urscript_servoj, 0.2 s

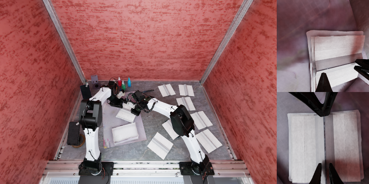R joints 43 132 105 -36 -12 -21, 380 94 39, 19 45 -88, 92 -39 -1, 11. L joints -8 123 95 -57 22 11, 417 184 49, 4 -39 -92, -36 -87 35, 0. Camera -118 62 891, 63 -1 -77, 0 -100 1
servoj([0.7557, 2.3012, 1.8371, -0.6284, -0.2148, -0.3591]) # right
rq_move(227) # right
servoj([-0.1311, 2.1396, 1.6606, -0.9893, 0.3845, 0.1996]) # left
rq_move(255) # left

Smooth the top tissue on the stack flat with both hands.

servoj([0.7576, 2.3037, 1.8166, -0.6014, -0.2087, -0.3600]) # right
rq_move(241) # right
servoj([-0.1328, 2.1687, 1.6430, -0.9467, 0.3850, 0.1978]) # left
